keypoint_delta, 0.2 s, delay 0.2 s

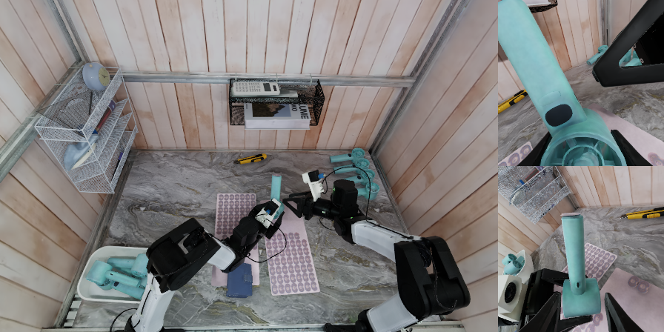R 155 732 476, -83 30 47, 56 49 67, 49. L 110 787 469, 61 13 79, 77 16 -62, 53. Camera 896, 2 76 64, 100 -3 0

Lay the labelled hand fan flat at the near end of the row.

R498497501497491496499493505 L500497500469489527533503476
